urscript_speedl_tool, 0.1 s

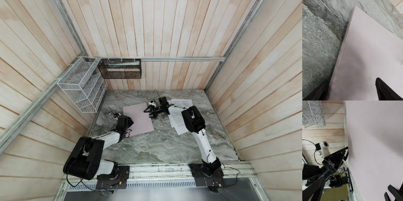R -38 748 460, -94 27 -21, 26 96 5, 93. L -206 765 396, -5 67 74, 79 -43 44, 75. Camera 802, 0 77 63, 100 0 0

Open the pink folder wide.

speedl(in_tool([0.001, -0.053, -0.017, 0.00, 0.02, -0.03]), a=5) # right
rq_move(3) # right
speedl(in_tool([0.000, 0.000, 0.000, 0.00, 0.00, 0.00]), a=5) # left
rq_move(53) # left
